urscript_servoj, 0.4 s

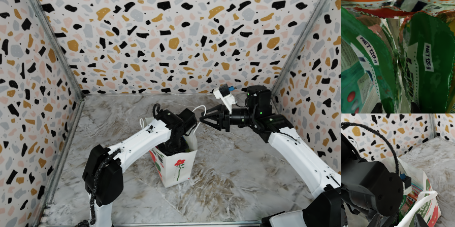R joints 14 82 74 -21 -59 -2, 326 -68 324, 21 94 -25, 87 -30 -39, 36. L joints -45 110 100 -76 1 -70, 267 36 141, 4 -6 -100, 43 -90 7, 28. Camera -115 58 883, 63 -1 -77, -2 -100 0
servoj([0.2500, 1.4383, 1.2848, -0.3611, -1.0349, -0.0364]) # right
rq_move(156) # right
servoj([-0.7857, 1.9258, 1.7417, -1.3242, 0.0130, -1.2228]) # left
rq_move(178) # left

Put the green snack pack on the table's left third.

servoj([0.2500, 1.4383, 1.2848, -0.3611, -1.0356, -0.0384]) # right
rq_move(157) # right
servoj([-0.7865, 1.9320, 1.7414, -1.3243, 0.0095, -1.2228]) # left
rq_move(180) # left
